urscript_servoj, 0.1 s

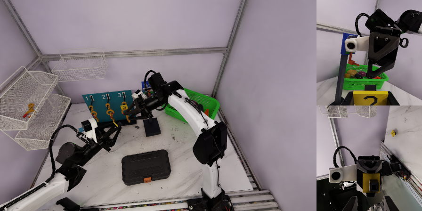R joints 26 110 117 -65 -67 35, 303 32 331, -25 91 -33, 4 -34 -94, 33. L joints -30 56 22 49 20 -17, 263 89 308, 62 -75 24, -79 -59 20, 35. Camera -126 -65 822, 69 -5 -72, -8 -100 -1
servoj([0.4595, 1.9253, 2.0403, -1.1430, -1.1777, 0.6135]) # right
rq_move(165) # right
servoj([-0.5152, 0.9829, 0.3893, 0.8602, 0.3488, -0.2916]) # left
rq_move(159) # left

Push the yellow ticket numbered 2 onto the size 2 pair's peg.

servoj([0.4578, 1.9455, 2.0505, -1.2613, -1.2127, 0.5385]) # right
rq_move(163) # right
servoj([-0.5105, 0.9345, 0.4748, 0.5908, 0.1966, -0.2863]) # left
rq_move(255) # left
